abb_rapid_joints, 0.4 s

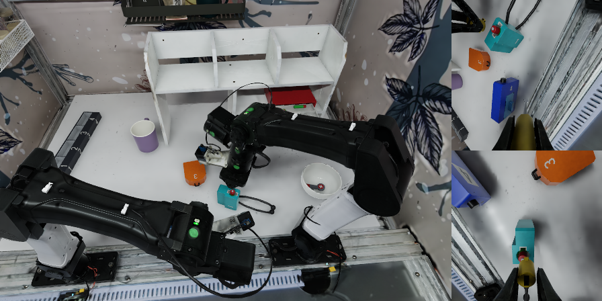R joints 48 78 60 -64 -2 -17, 164 -115 118, 7 14 -99, 92 -40 0, 18. L joints -104 105 86 -75 -32 -34, 13 -33 137, 53 -7 -85, -81 -35 -48, 19. Camera -227 -69 712, 65 -5 -76, -8 -100 -1
T_ROB_R: MoveAbsJ [47.9,77.6,59.7,-63.8,-2.0,-17.2], vmax, fine, tool0;
T_ROB_R: g_MoveTo 18.1;
T_ROB_L: MoveAbsJ [-103.8,104.6,85.8,-74.7,-32.4,-34.0], vmax, fine, tool0;
T_ROB_L: g_MoveTo 18.6;

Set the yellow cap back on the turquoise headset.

T_ROB_R: MoveAbsJ [48.3,76.3,56.9,-62.0,-2.1,-16.1], vmax, fine, tool0;
T_ROB_R: g_MoveTo 12.3;
T_ROB_L: g_MoveTo 0.0;
